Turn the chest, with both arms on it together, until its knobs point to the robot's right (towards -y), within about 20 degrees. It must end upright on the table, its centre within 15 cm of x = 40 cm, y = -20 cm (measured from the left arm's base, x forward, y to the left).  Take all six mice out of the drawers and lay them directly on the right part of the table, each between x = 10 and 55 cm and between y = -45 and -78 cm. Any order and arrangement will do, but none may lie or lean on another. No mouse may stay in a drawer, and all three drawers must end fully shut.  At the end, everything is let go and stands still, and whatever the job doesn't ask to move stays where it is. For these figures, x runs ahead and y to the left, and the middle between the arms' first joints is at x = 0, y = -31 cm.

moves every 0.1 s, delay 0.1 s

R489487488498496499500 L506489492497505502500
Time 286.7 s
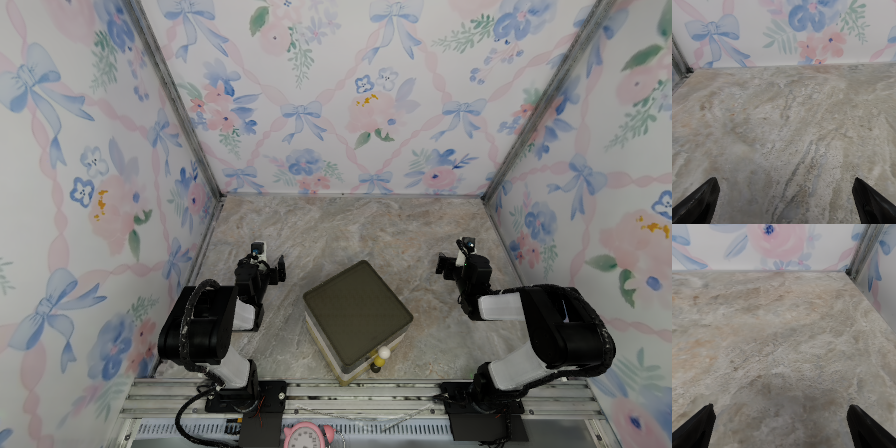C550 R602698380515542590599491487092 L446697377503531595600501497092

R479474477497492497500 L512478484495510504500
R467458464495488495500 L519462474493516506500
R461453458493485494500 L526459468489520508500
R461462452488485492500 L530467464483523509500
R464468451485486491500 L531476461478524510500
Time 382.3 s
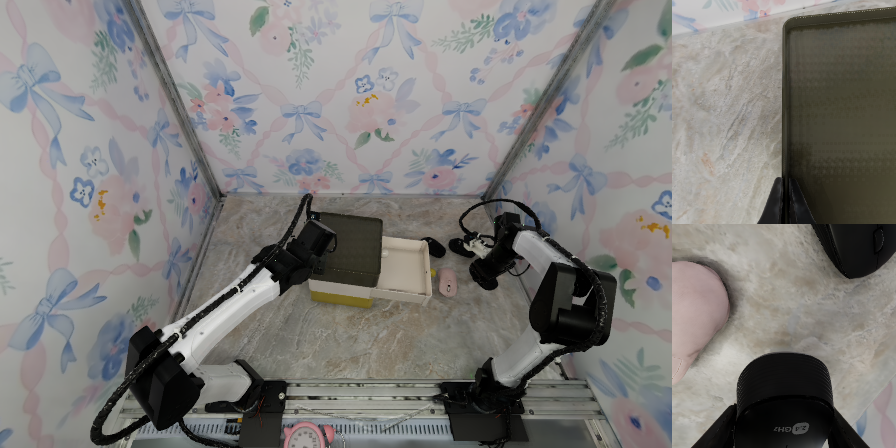C550 R623705363507599511587488548060 L483665359501573569598511486004

R497532516505491504500
R495523514505494504500
R495519511504496504500
R495516508503498504500
R494514506502499504500
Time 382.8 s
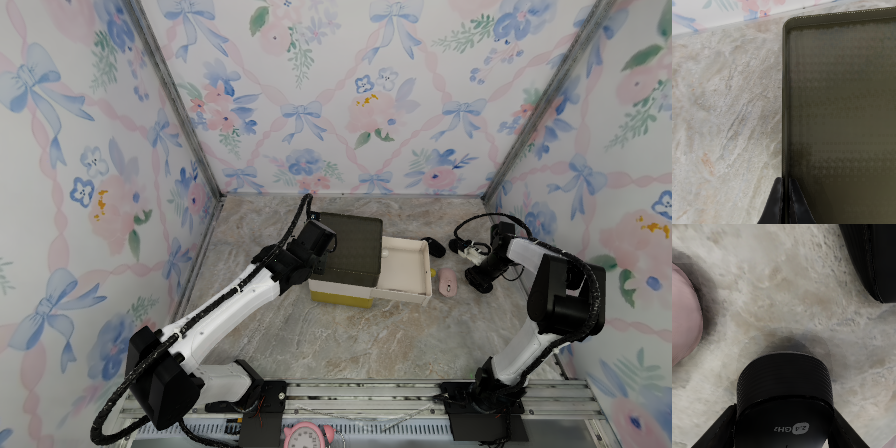C550 R623713366507599515583486554060 L483665359501573569598511486004

R494506505501499505528
R494499504500499505528
R494499503500499505516
R494499503500499505500
R494499504500499505500
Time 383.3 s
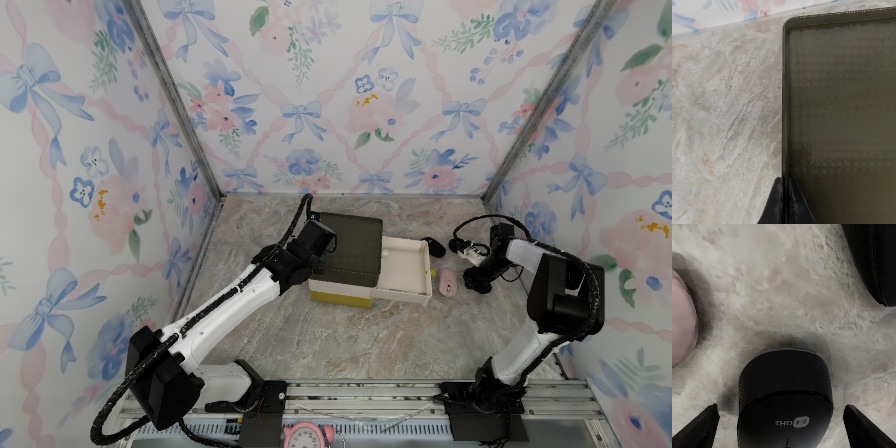C550 R623713366507599516583486554087 L483665359501573569598511487004

R494499505501499505500
R494499505501499505500
R495500505501499504500
R496500504501499504500
R497502502
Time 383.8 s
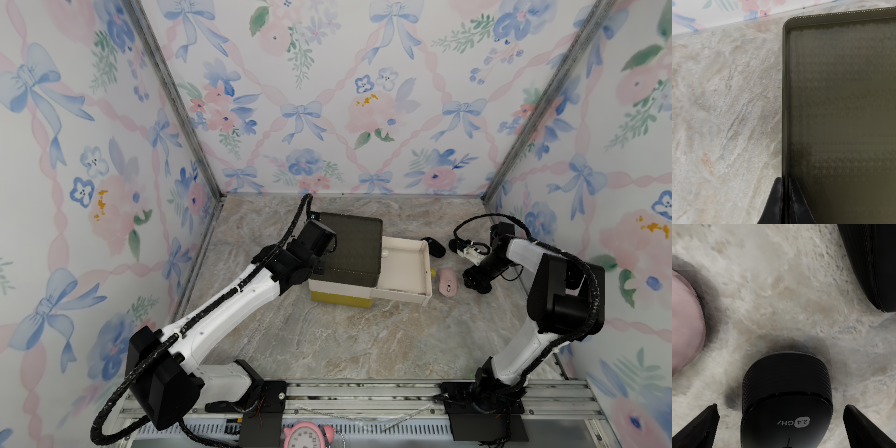C550 R622712367504598517583487555087 L483665359501573569598511487004

R498503500
R499503499
R500502499
hold
hold
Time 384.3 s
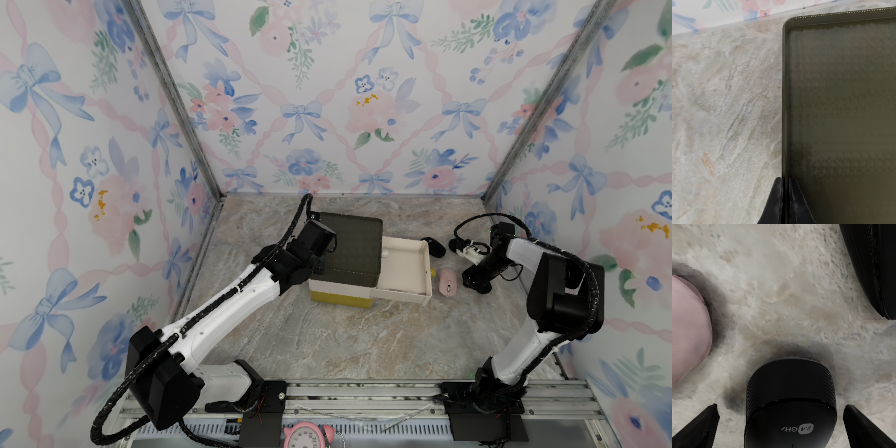C550 R621713367502599517583489555087 L483665359501573569598511487004

hold
R501479500
R501457500
R485445495505495506495
R468441487510490512495
R450451477513484519494
R439463473515481524494
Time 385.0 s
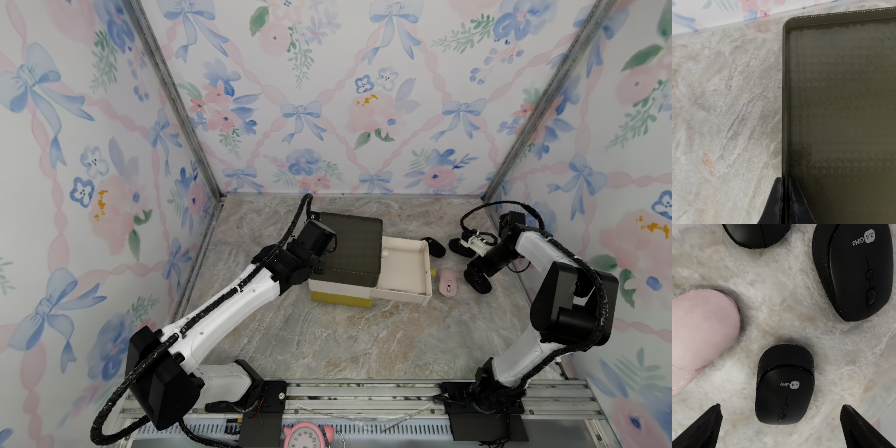C550 R616695367494596526580489559081 L483665359501573569598511487004

R432478471515478527494
R428483474516477528494
R429487481517478527494
R430490488519479525494
R438496496517482521494
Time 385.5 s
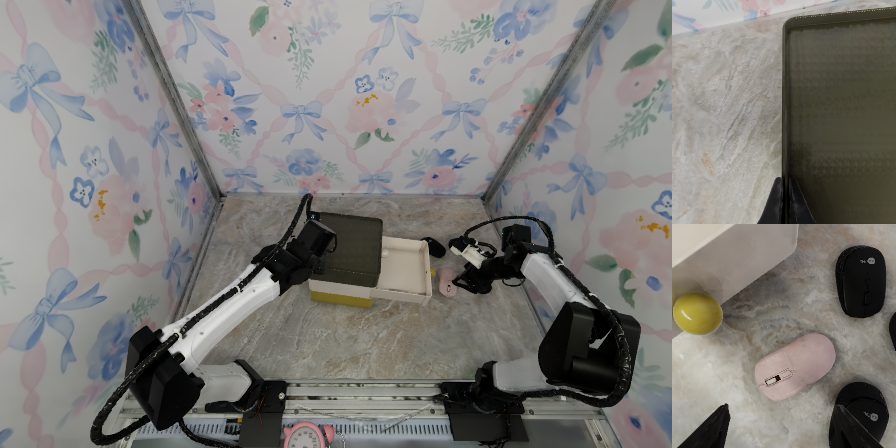C550 R593691357457584534565502576070 L483665359501573569598511487004

R446499503515485517494
R447498511514486517494
R445497514514486517494
R438496514512485520494
R433495513511484522494
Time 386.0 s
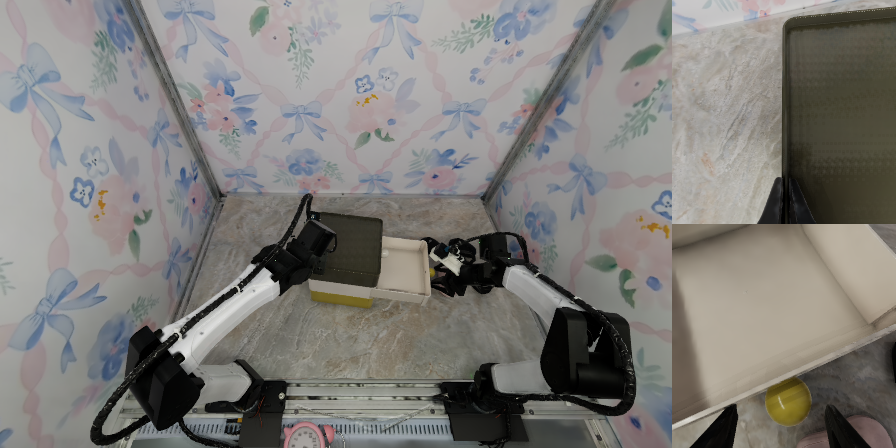C550 R572694358436569534547501588059 L483665359501573569598511487004

R428492513511483524494
R427489514512483525495
R433487513511484524495
R440486511511485522500
R450484509509489517500
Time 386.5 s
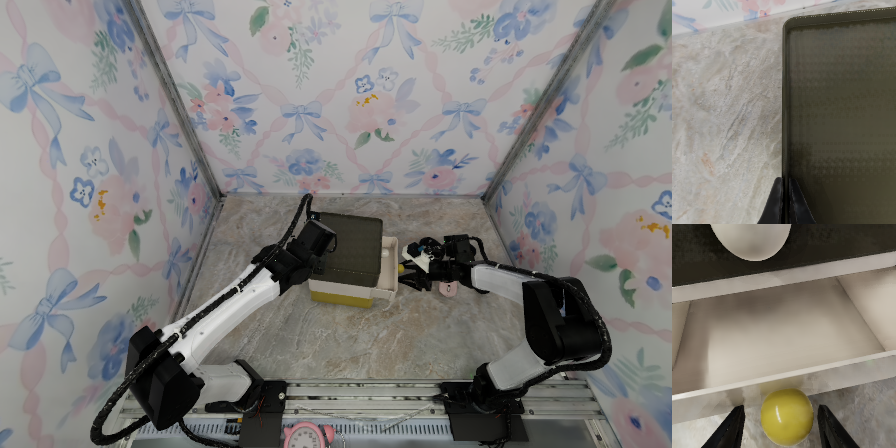C550 R547696363415548522527504596050 L483665359501573569598511487004

R457483508508492512500
R464482507507494508500
R469483507506495506500
R478485506505497505500
R484488504504498504500
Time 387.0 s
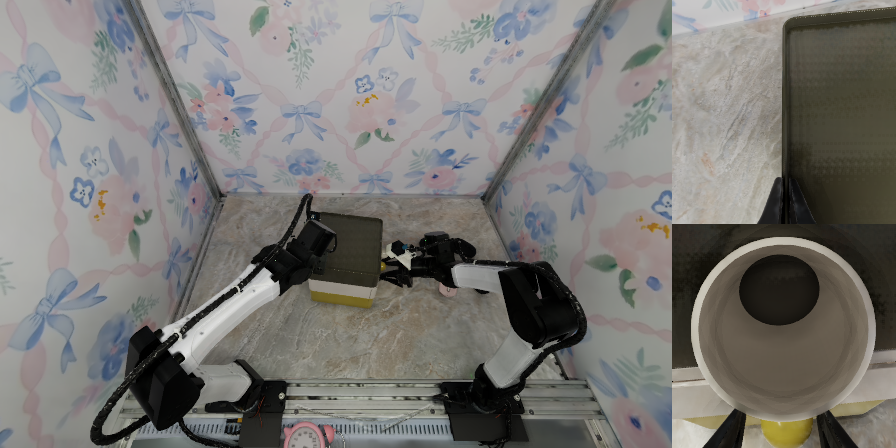C550 R536695365411541517520502598050 L483665359501573569599511487004

R499489502504499504500
R511489500504498503500
R518475499504498499500
R522461496502497494500
R514447495502496491500
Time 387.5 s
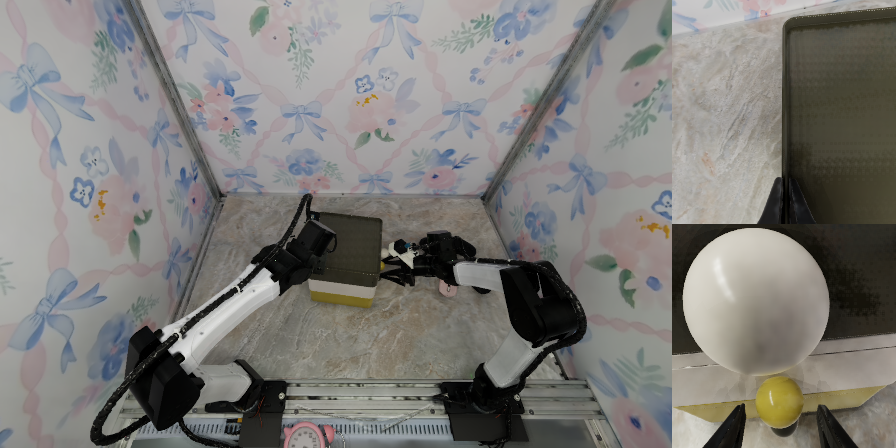C550 R540692366411543518521503598050 L483665359501573569599511487004

R505444491501495490500
R502463487498497489500
R503481485494499489500
R502495486494499492500
R501498489497500494500
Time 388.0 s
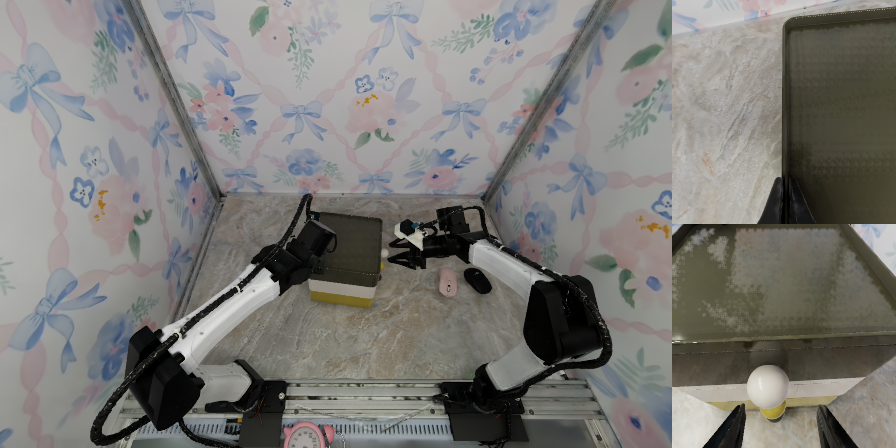C550 R542675366415551515517500599050 L483665359501573569599511487004

R500498492499500497500
R499497494
R499495496
R498494497503500499500
R499494498503500499500
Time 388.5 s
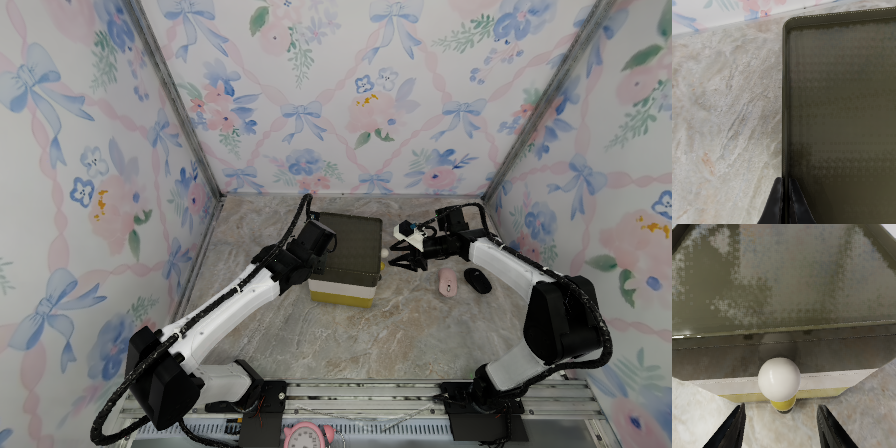C550 R542676365416553513517502598050 L483665359501573569599511487004

R499495498
hold
hold
hold
hold
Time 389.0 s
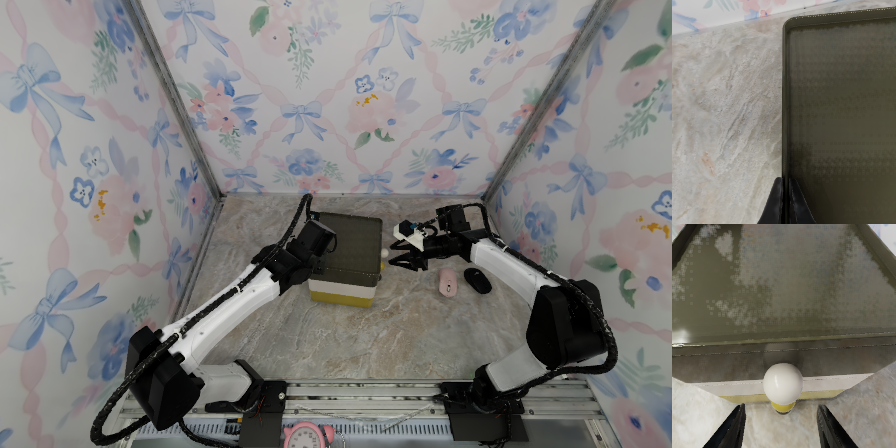C550 R542674364417554515517500599050 L483665359501573569599511487004

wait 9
R490500503500499500495 L500500500
R479500506500499500495
R477500507500500500494
R480501512500501500494
R487500511499502501495
R490499509
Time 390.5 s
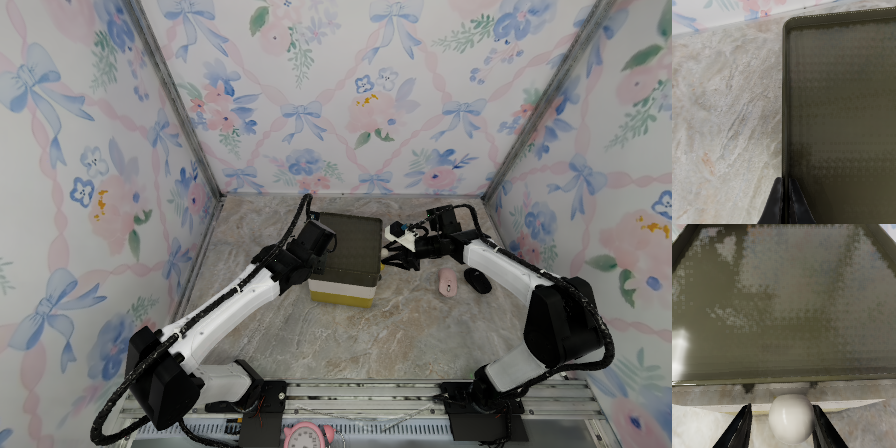C550 R535675365417554514515499599040 L482665359501573569599511487004

R494499508499501501494
R494498508500501501495
R494499507500500501494
R494498505500500501494
R494498505500499501494
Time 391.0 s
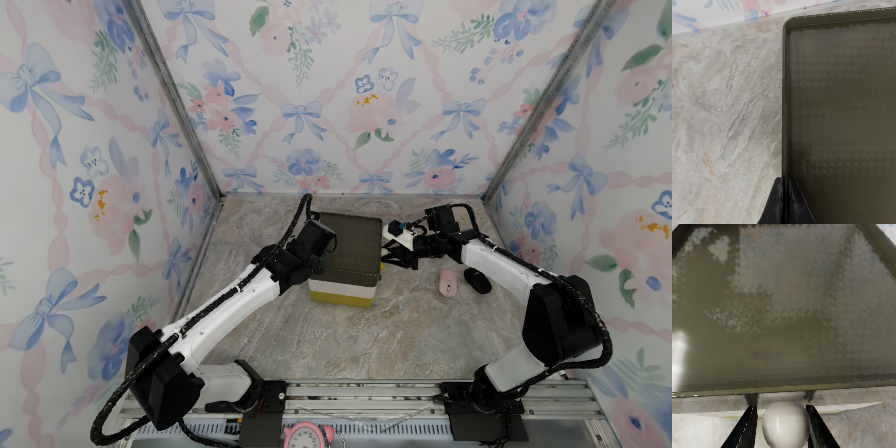C550 R535675366417554515518499598031 L482665359501573569599511487004

R494498504499499501494
R494498503500498501494
R494498502500499502495
R494498502500499502495
R511499499499500500507
